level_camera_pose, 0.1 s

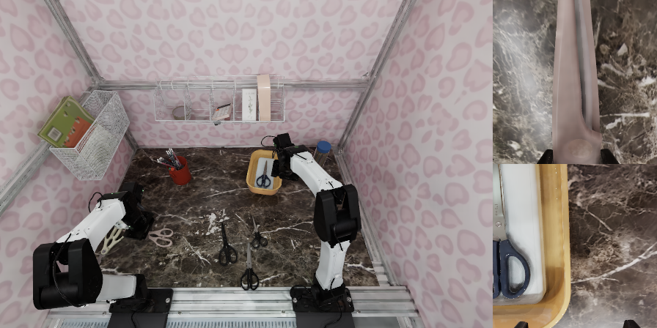R 156 746 557, 7 93 37, 98 1 -22, 56. L -389 808 325, 0 100 -1, 17 1 98, 27. Camera 885, -1 77 64, 100 1 0
R539686389507593537598501478056 L403702331500600499517501598027

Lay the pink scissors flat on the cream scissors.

R539686389507593537598501478057 L395699326500600500502500600000
